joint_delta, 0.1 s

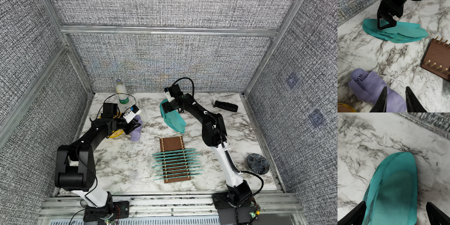R joints 24 149 133 -39 -1 -1, 579 -38 50, 52 26 -82, 44 -90 -1, 90. L joints -6 96 64 -21 38 39, 398 162 136, 41 -66 -63, -84 -54 1, 25. Camera -123 50 896, 61 -7 -79, -8 -100 3

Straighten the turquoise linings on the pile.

R497502478530497497501 L500500500500500500501
